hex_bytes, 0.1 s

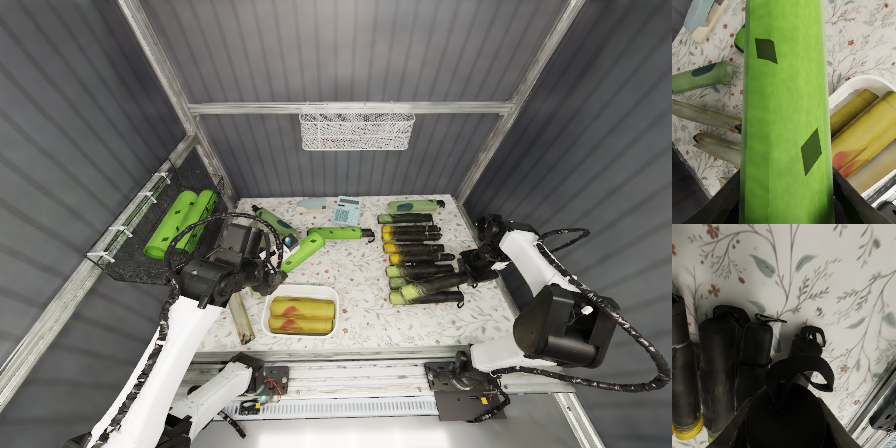R 427 678 320, 0 100 -3, 22 -3 -97, 40. L -169 541 282, 21 84 50, 68 24 -69, 53. Camera 795, -1 77 63, 100 1 0

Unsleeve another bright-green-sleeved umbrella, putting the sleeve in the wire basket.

7F28458188057EF827FFF82F7557CE8797F47B4DDE
